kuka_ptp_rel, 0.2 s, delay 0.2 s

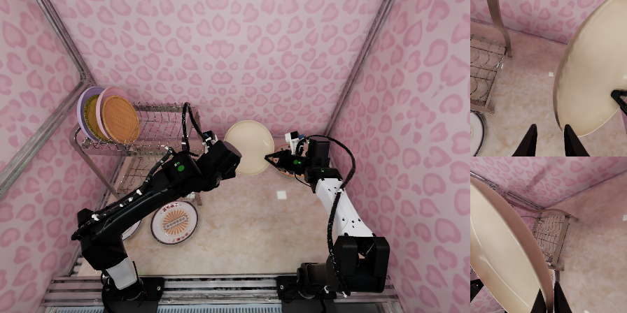R joints -2 79 64 -18 -53 33, 374 -183 286, 53 78 -33, 26 -52 -81, 6. L joints -59 101 116 -64 -33 -56, 305 -20 338, 74 -18 -65, 4 -95 31, 30. Camera -122 -60 890, 64 0 -77, -1 -100 -1

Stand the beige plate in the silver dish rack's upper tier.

R: PTP_REL {A1 0.00, A2 0.00, A3 0.00, A4 0.00, A5 0.08, A6 0.00}
R: GRIP(0.0)
L: PTP_REL {A1 0.91, A2 0.81, A3 -0.71, A4 1.89, A5 0.55, A6 0.47}
L: GRIP(29.6)
